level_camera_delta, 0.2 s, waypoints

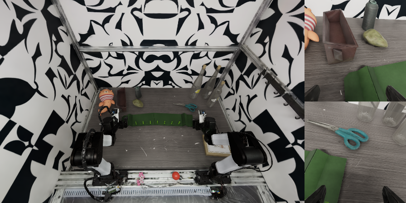R 364 841 498, 1 53 85, 99 -13 7, 78. L -222 821 500, 16 42 89, 99 -9 -13, 90. Camera 905, 1 78 62, 100 -1 0

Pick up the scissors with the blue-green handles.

R488481523490472498485
